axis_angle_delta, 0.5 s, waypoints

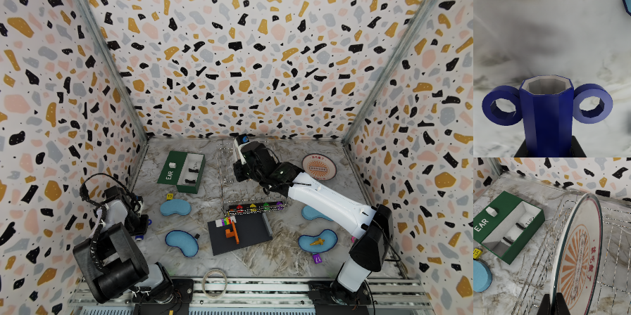R 365 53 271, 70 42 -58, 47 -88 -8, 5. L 186 434 55, 4 2 -100, 14 -99 -1, 28. Camera -110 67 870, 64 -1 -77, 1 -100 2

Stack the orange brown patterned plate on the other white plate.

right position: 5.1 -13.6 -2.1; rotation: -0.93 0.13 -0.33 43.2; gripper: 0.0
left position: 1.3 0.3 -0.1; rotation: -0.02 -0.01 -1.00 55.9; gripper: 1.6
